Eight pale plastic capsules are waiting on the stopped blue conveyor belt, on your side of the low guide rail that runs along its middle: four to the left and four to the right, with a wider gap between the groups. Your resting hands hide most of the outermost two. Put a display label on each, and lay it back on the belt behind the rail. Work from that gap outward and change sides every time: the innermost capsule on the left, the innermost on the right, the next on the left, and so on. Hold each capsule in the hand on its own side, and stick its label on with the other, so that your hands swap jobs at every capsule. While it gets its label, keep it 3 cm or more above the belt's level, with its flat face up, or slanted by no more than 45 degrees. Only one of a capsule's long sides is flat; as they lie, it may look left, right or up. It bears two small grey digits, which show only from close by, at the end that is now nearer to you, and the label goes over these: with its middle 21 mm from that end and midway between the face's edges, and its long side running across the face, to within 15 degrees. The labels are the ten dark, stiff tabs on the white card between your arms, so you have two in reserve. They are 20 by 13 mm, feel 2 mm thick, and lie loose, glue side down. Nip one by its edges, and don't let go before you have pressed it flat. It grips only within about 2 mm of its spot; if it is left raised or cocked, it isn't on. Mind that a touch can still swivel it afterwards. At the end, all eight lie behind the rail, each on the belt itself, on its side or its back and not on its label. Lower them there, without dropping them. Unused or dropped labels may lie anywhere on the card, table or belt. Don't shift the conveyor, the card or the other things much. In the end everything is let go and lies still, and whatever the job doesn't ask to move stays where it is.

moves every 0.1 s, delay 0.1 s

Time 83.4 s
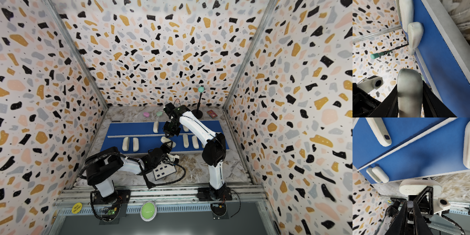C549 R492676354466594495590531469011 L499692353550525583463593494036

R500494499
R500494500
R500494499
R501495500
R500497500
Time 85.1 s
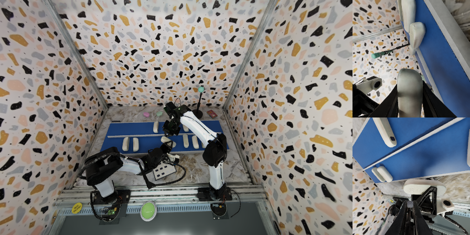C549 R490674355462592497588535468011 L499691353550524583464593494036

R498516503496501498500
R498515502497501498500
R498514502497500498500
R499514501497500498500
R500510500497500498500
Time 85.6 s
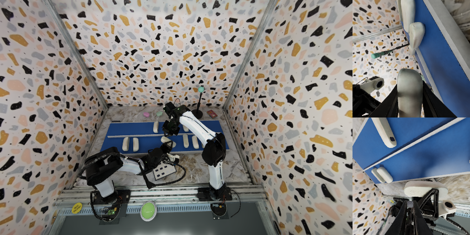C549 R489676356462593496588534467011 L499692353550524583464593494036

R501505499
R501501499
R501500498
hold
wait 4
R501501499
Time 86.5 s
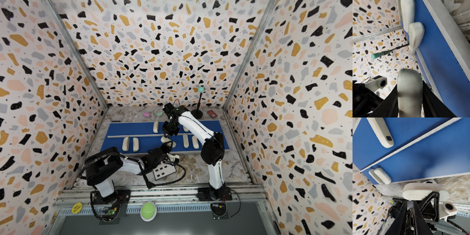C549 R489678356463593495588533467011 L499692353550525583464593494036

R501502500
R501503500
R501503500
R500503500
R500503501
R500504501
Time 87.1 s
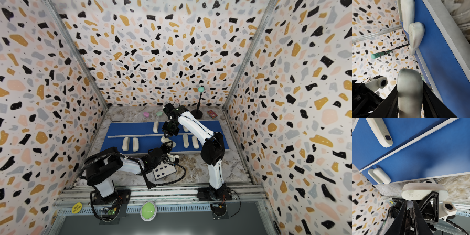C549 R489678355464593494589532467011 L499692353550525583464593494036

R499504501
R499502502
R498501502
R498501502
R498501502
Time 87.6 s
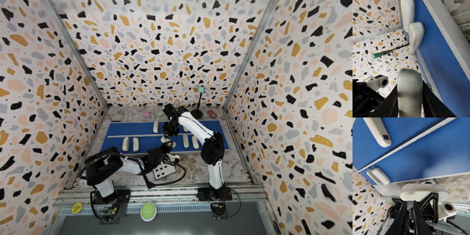C549 R490680355464593494589532467011 L499692353550525583464593494036

R498501502
R498501501
R499502500
R499502500
R499503500
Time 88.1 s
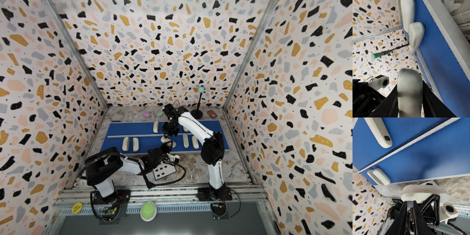C549 R489680356464593494589532467011 L499692353550525583464593494036

R499503500
R498505500
R497507500
R497507501
R496508501
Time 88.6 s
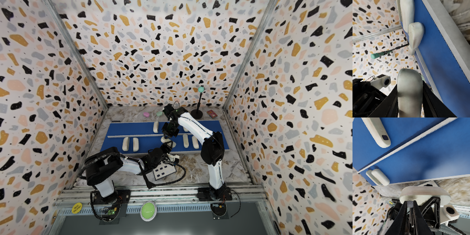C549 R489682356464593493588532466011 L499692352550525583463593494036

R497508502 L501498500
R498508503 L501497500
R499506503 L501497500
R500504503 L501497500
R500503503 L501497501
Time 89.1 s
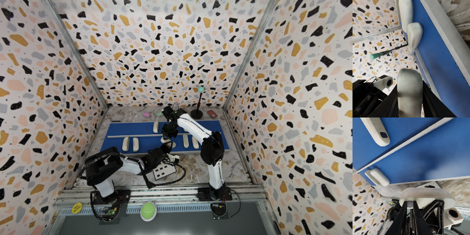C549 R488684355463593493588533466011 L499692352549526583463593493036

R500503503 L501497500
R500503503 L501497500
R500503503 L501497500
R500502502 L501497501
R500502502 L501497500
R500502502 L501497500
R501502502 L501497500
R501502502 L501497500
R501502502 L501497500
R501502502 L501497500
R501502502500501499511 L501497500
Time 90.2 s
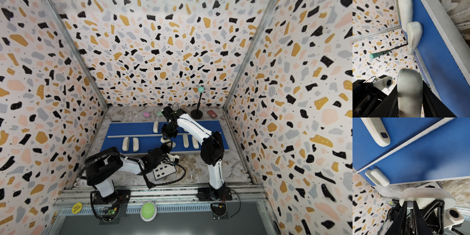C549 R487684355463593493588533466011 L498692353549526583463593493036

R501502502500501499511 L501497500
R501502502500501499508 L501497500
L502497499
L502497499
L502497499
R503492501500500500512 L502498499
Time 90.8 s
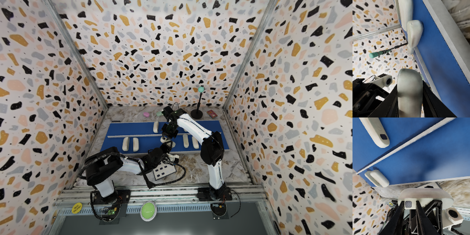C549 R488684356464593494588532466021 L498692353548526584463593493036

R507483501500500500512 L502498499
R508474501500500501507 L503498499
R508467500 L502499498
R509473498 L501504498
R509480494 L497510500497499503490
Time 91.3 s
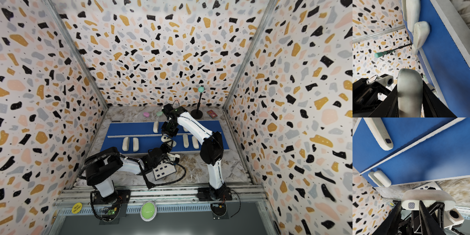C549 R488680358464593496588533465033 L500689353551521583466594497036

R508487491497498500500 L495512502497498504490
R506489491497498501500 L495512502497498504490
R505488493498498501500 L495512502497498503490
R505487494499498502500 L496511501497498503490
R504488495 L497509501497498502490
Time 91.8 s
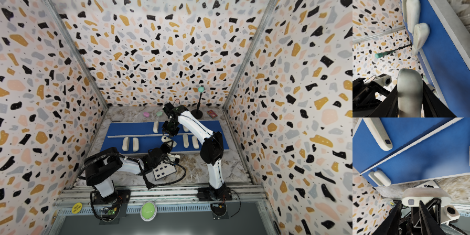C549 R490678357465594495588531465033 L500689352551522583465594497036

R503491495 L497508501498499502490
R500492495 L498505501
R499492497 L499503501
R499492498 L499502500
R499492499 L499502500
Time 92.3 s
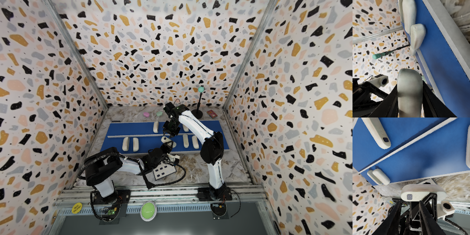C549 R491678356465593493589530465033 L499691352551524583464593495036

R500493499 L500502500
R500495500 L499502500
L499502500
L499502500
R499502501 L500502500
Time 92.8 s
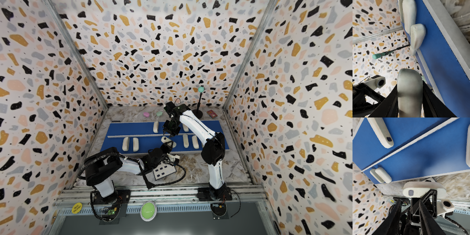C549 R491675356463593494588533466033 L499691352551524583464593495036

R499502501 L500502500
R499502501
R499502501
R499502501
R499502501
R499502501
R500502501
hold
R509498502501499499500
R519494503502498499500
R543499518512491492500 L492501508496495496490
R565505532521485485500 L485503515493491493490
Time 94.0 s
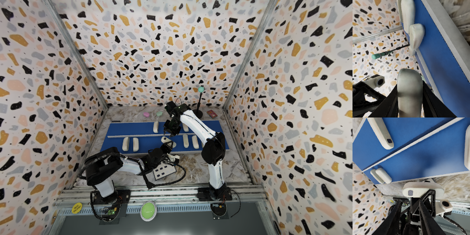C549 R493675357463593495588533467033 L499691352550524583464593494036

R578520535528479476500 L467509532483479485490
R579533535533475470500 L451514547475469479490
R566540521528476470525 L440517555468461474490
R553538513523478472525 L435518556465457471490
R536526508516484480513 L432521549462454469490
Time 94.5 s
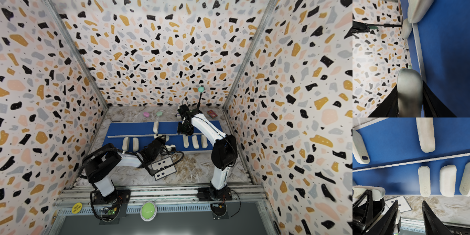C549 R519686365487598515599514495052 L484695368528536589491593465036

R527518504511490486500 L430525543460451469490
R517508505507495492500 L432529531460448469490
R512503504505497495500 L435534520460446470490
R508500504504499496500 L453533502461449471490
R507500501503499497500 L469528490463452472490
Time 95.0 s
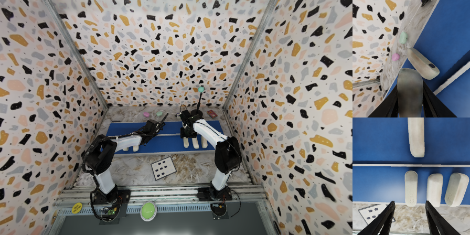C549 R526693366496597523600502507058 L459697390493564577557565451036

R508501499502500497500 L480522483464454473490
R507501498501500497500 L484519482464454473490
R506501499 L482514493468458476490
R504501500 L479511503473462479490
R503501500 L480516507478472486490
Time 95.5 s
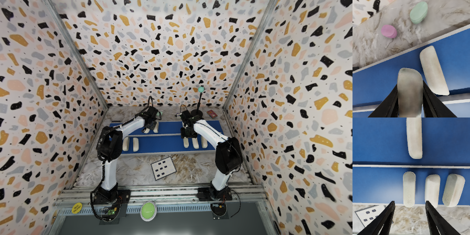C549 R527692366498597525600500508058 L454700397488587548595524480036

R502501499 L484522508482481492490
L490531497482490497490
L494534489483496500490
L496528483485499502490
L496518484488500502490
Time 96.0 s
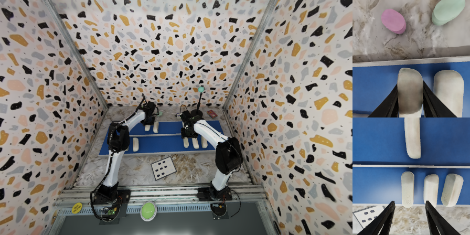C549 R528693366499597525600499508058 L450709405488594533599513499036

L496507487491500501490
L496506486492500501490
L496506486492500501490
L496506486492500501490
L496506486492500501490
L496506486492500501490
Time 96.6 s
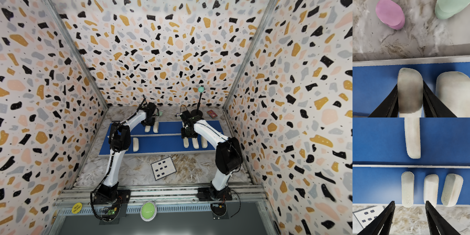C549 R528693366499597525600499508058 L450710405487594531599513500036

L496505487493501501490
L496505488494501501490
L496504491495500501490
L496503494497500501490
L497502497
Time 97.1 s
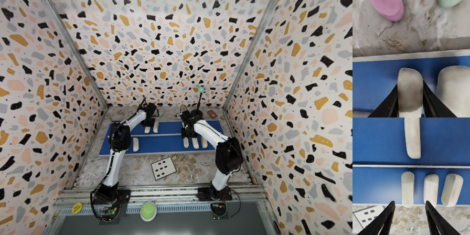C549 R528693366499597525600499508058 L450711402487596526599513499036

L498501499
hold
hold
R501510510500500506486 L499501500500500501517
R502519521500500511486 L499500500500500500517
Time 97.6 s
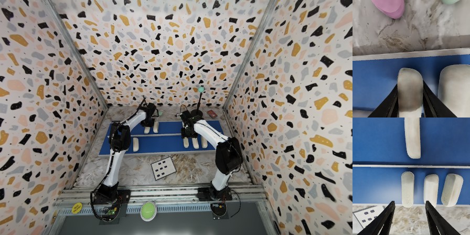C549 R528693366498597525600500507055 L449711401487596525599514499037

R503528525500500513492 L499500500500500500514
R498532525501499512500
R492533516500497508500 L502491499502501500500
R490530510500496505500 L502480498505501500500
R491523506500497503500 L503468496507502500500
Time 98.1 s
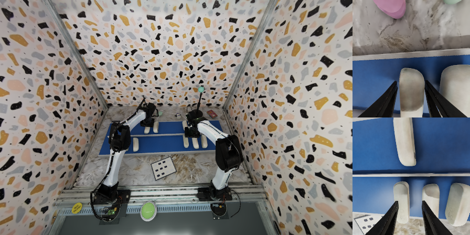C549 R531701372489596525599510504045 L449711401487596525599514499051

R493518505499498502500 L504455495510502500500
R494514504 L505444496513502500500
R495513503 L505437498515502500500
R496512503 L509444492513507500500
R496511502 L512454485510511501500
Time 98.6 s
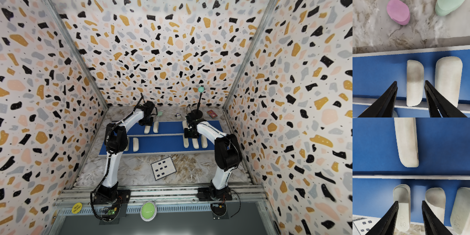C549 R531703372488596526599512505045 L448701399487594531599513499052

R496511502 L520476461501525502500
R496511502 L527491442495537503500
R497510502 L533499428491545503500
R497505501 L537500426490548501500
R499504500 L536498428491543500475
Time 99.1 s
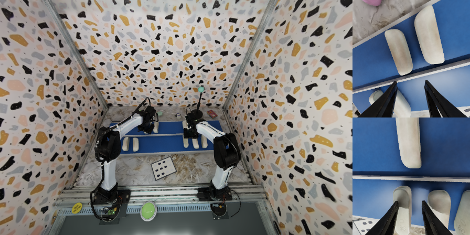C549 R529705373486596525599513506045 L454700378492597523592516464052

R501504500 L534498427492537499475
R501504500 L531497423492530499487
R502504500 L528495418493525498500
R502504500 L528493419494522498500
R502504499 L528493420494521497500
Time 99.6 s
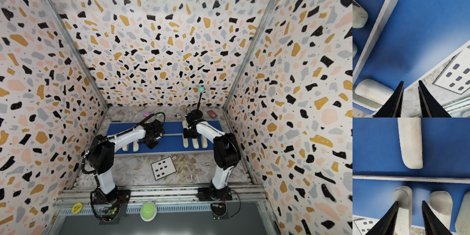C549 R529705373485596525599514506045 L465703347497599511568510427027

R502504499 L533497427497522495500
R502504499 L536502432498523494500
R502504499 L526513449498518495500
R502504499 L517521467498512496500
R502504499 L506524480497506498500
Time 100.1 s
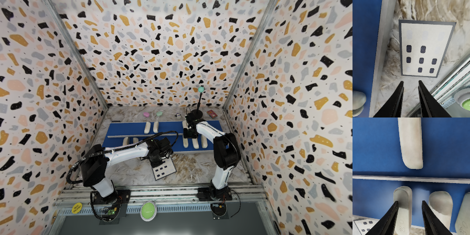C549 R529705373485596525599514506045 L476706321500600505543505410027

R502504499 L501523486498504500500
R502504499 L502518489498504500500
R502504499 L502515489498504501500
R502504499 L503509492498503500500
R502504499 L503504493
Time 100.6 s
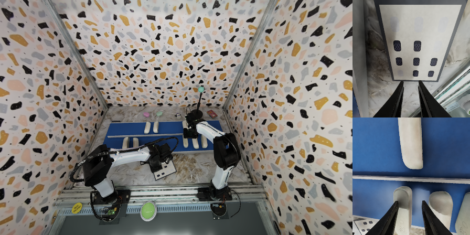C549 R529705373485596525599514506045 L474713317497600502540503408027

R502504499 L503502494
R502504499 L503502494
R502504499 L503502494
R502504499 L503502494
R502504499 L502502494
R502504499 L501502496
R502504499 L500501498
